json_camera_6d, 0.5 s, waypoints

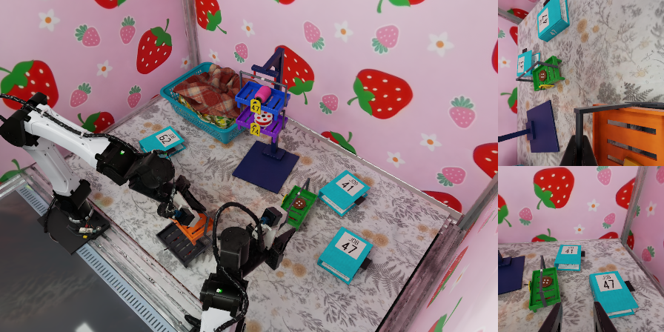R 87 147 924, 71 -41 57, 69 54 -48, 29. L -127 112 1026, 74 44 50, -57 81 14, 6. Camera 1025, -1 -65 -76
{"right": {"position": [0.087, 0.147, 0.924], "rotation": [0.114, -0.734, -0.670, 0.691, 0.543, -0.477], "gripper": 0.029}, "left": {"position": [-0.127, 0.112, 1.026], "rotation": [0.347, 0.389, -0.854, -0.572, 0.809, 0.137], "gripper": 0.006}}

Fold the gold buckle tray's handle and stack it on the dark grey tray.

{"right": {"position": [0.087, 0.146, 0.924], "rotation": [0.117, -0.742, -0.660, 0.689, 0.540, -0.484], "gripper": 0.030}, "left": {"position": [-0.159, 0.127, 1.016], "rotation": [0.380, 0.368, -0.848, -0.509, 0.849, 0.140], "gripper": 0.000}}
